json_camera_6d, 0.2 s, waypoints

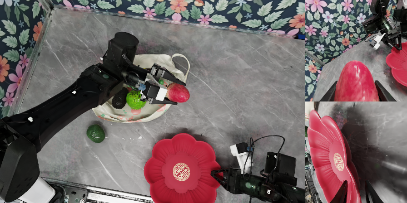R 214 240 647, -64 0 77, 74 25 62, 31. L 67 -25 541, 93 35 7, -36 90 24, 54. Camera 732, -1 -29 -96
{"right": {"position": [0.214, 0.240, 0.647], "rotation": [0.191, -0.968, 0.161, 0.743, 0.250, 0.621], "gripper": 0.031}, "left": {"position": [0.067, -0.025, 0.541], "rotation": [-0.026, 0.250, -0.968, -0.357, 0.902, 0.242], "gripper": 0.054}}

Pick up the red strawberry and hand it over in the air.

{"right": {"position": [0.212, 0.244, 0.645], "rotation": [0.191, -0.966, 0.177, 0.734, 0.260, 0.627], "gripper": 0.032}, "left": {"position": [0.067, -0.026, 0.542], "rotation": [-0.026, 0.251, -0.968, -0.358, 0.902, 0.243], "gripper": 0.013}}
